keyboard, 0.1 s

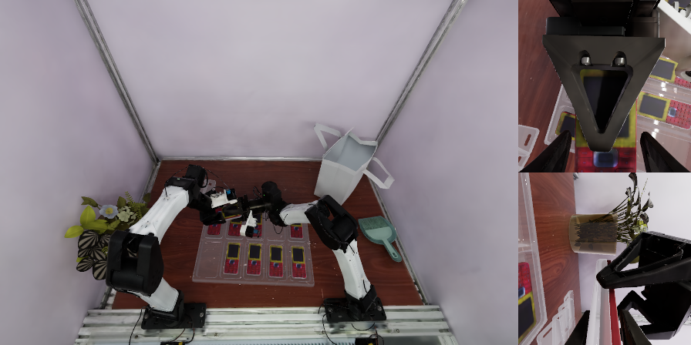R -101 754 438, -97 7 -21, -7 -100 -1, 24. L -120 748 431, 51 85 14, 22 2 -98, 66. Camera 903, 2 76 65, 100 -3 0

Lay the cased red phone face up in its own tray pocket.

R> x24 L> r2
